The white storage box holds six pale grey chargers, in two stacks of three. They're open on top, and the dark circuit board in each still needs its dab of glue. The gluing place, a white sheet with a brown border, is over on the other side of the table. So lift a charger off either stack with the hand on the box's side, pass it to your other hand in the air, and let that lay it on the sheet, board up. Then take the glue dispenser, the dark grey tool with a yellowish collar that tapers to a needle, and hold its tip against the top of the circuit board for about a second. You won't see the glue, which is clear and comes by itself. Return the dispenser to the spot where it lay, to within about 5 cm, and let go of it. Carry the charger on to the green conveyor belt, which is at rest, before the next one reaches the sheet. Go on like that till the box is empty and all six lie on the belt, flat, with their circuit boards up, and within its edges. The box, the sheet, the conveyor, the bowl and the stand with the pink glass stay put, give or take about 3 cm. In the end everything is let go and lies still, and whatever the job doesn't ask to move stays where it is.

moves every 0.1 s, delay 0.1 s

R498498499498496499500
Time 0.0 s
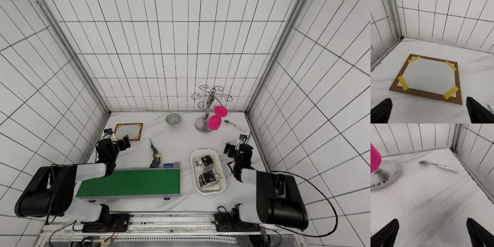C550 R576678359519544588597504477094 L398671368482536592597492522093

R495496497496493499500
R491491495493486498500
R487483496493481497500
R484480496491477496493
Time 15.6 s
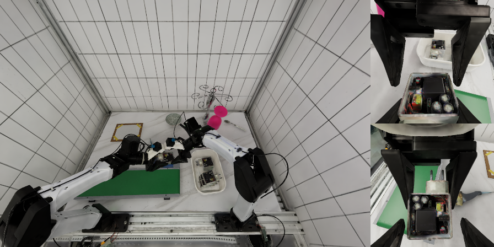C550 R479658330422559479474501597077 L474660327584550523527498404058

R518491503 L477495495
R530486504499500498500 L465499500501497499490
R538479505 L460507502499495500490
R542478501500500499500 L459515506496494501490
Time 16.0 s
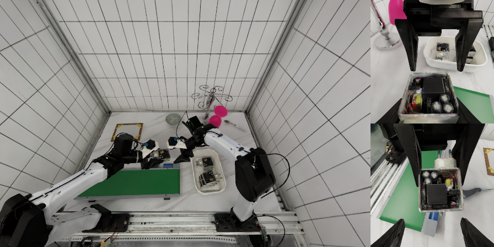C550 R484657331423560479475502597077 L467656330584546528531502405058

R542488491499500498500 L463519512495492501490
R541499484499499497500 L468518516496491500490
R541508479499500496500 L472519520496490500490
R532512481498499495500 L480518516496492500490
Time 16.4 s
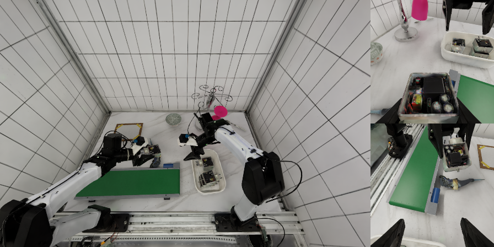C550 R496653331423562482477499597077 L455658337580546539543501410058

R532515482498500494500 L480517519497491500490
R534517484499500493500 L477516523498489500490
R541521480499501492500 L471517529498486500490
R534517485499501493500 L476516523497488500490
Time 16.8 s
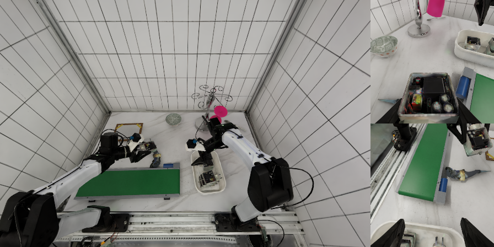C550 R506656326425564483477500597077 L448661344576546547552501414058

R534516484499501493500 L476514525498487500490
R535518483499500493500 L474513528498486500490
R540521479498501492500 L469514534498484500490
R533517482498500493500 L474512528498486500490
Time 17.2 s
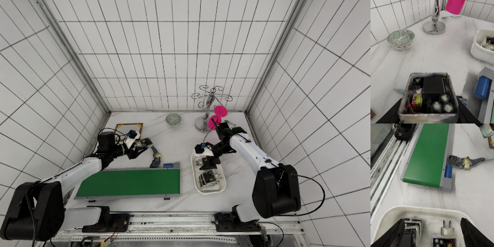C550 R516660323428568486480499598077 L440665352570546555562500422058

R531515481498499493500 L474507531500486500490
R530515481498499493500 L473505534501485500490
R534517478498500493500 L468507539501483500490
R528514481497500494500 L473507532500485500490
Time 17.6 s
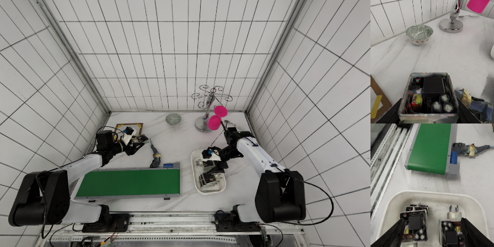C550 R525664320431572488481498598077 L432668360562546563572499430058

R523512483497499495500 L472507531500485500490
R519511484496499496500 L471506533501484500490
R520511483496499496500 L466508538501482500490
R517509484495500496500 L471508531500485500490
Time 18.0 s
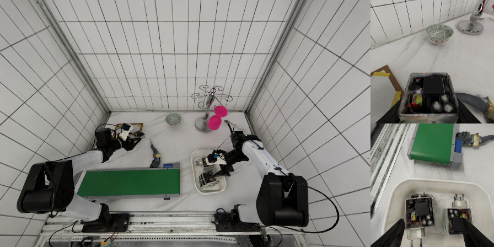C550 R531667317433574490482497598077 L425670369553546571581499441058

R514507485495499496500 L470507531500485500490
R511507485495499497500 L469507533500484500490
R512507485495500497500 L465509538500482500490
R510506486494500498500 L470509530500484500490
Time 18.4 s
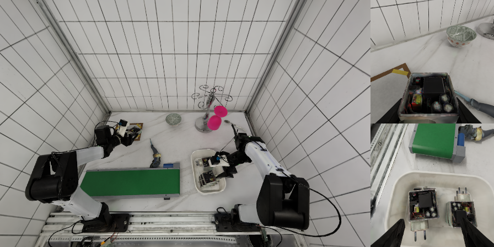C550 R535668316435575491482496598077 L417672379543546578588499452058

R507505487494500498500 L469510529500484500490
R505504488494500498500 L468510531500483500490
R504504488494500498500 L463510537500481500490
R504503488494500499500 L468509529500484500490
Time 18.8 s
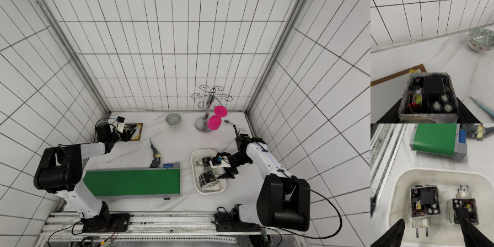C550 R536669316436576492482496598077 L409674388532546583593499464058

R503503488494500499500 L468512527500484500490
R503503490494500499500 L469515526500484500490
R502502493496500499500 L470517528500484500490
R501501496 L473516523500486500490
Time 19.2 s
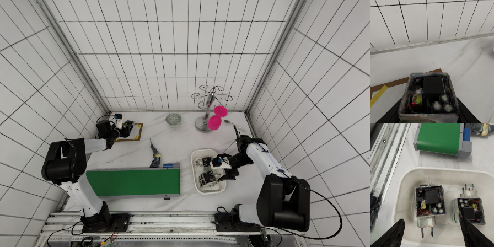C550 R537669313436576489482500598077 L402677396521545586597500476058

L478515516500488500490
L481515512500491500490
L484516510500492500490
L486516508500493500490
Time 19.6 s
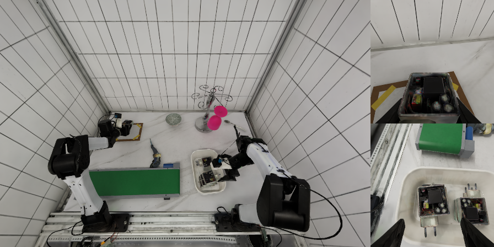C550 R537669312437576487482501598077 L397681401515546588599499484058

L488514507500494500490
L490512505500495500490
L491511505501495500490
L491512504501496500490
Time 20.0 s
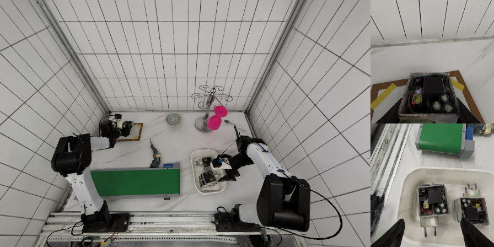C550 R537669312437576487482501598077 L396684402513546588599499486058

L492514503500496500490
L492513502499496500490
L492510501499496500490
L492508501500496501490
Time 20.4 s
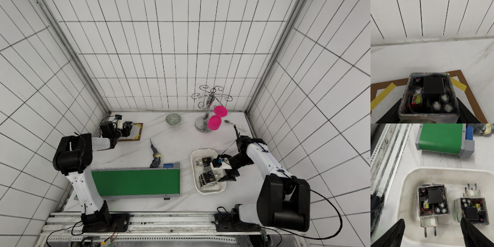C550 R537669312437576487482501598077 L396686402512546588599499487058

L492507501500496501490
L493508501499497500490
L493509501499497500490
L494509500499497500490
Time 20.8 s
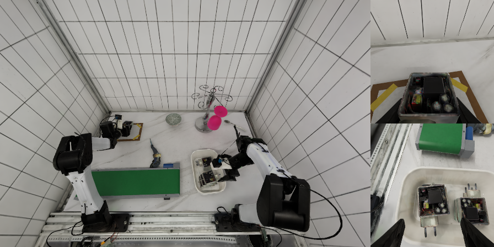C550 R537669312437576487482501598077 L395686402511545589599499488058

L495505501
L498500501
L499498501
L500498501
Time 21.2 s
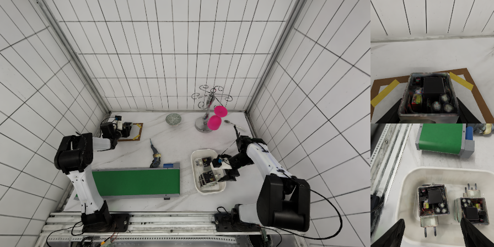C550 R537669312437576487482501598077 L394688402509546588599499490058

hold
hold
hold
L499504497500500500508
L498508493
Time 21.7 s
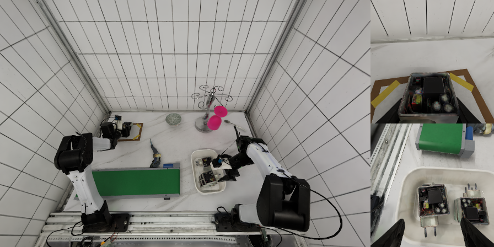C550 R537669312437576487482501598077 L394688403509546589600499490058

L498511490
L498517487
L500522485
L501524484
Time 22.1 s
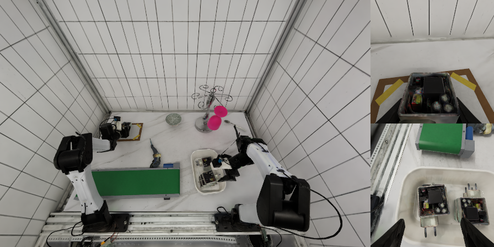C550 R537669312437576487482501598077 L392689401508544590600500491059

L502522486
L503519487
L504513491
L504510492
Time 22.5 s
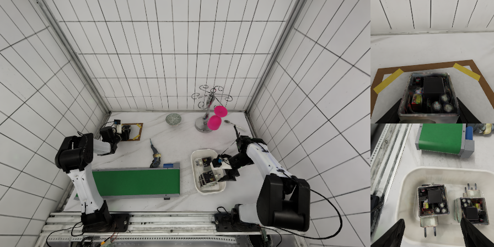C550 R537669312437576488482501598077 L392693399507544589600500492059

L505510492498503500500
L505510492497503500500
L505510492497502500500
L504510493497502500500
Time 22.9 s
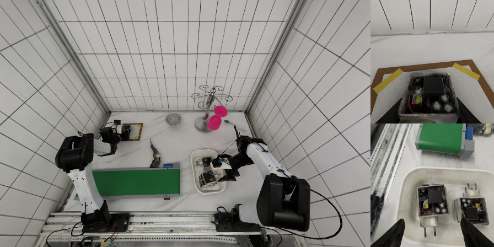C550 R537669313437576488482501598077 L392693399507543590600500492059

L503509494497502500520
L503509495497502500520
L502508496497501500512
L501506497
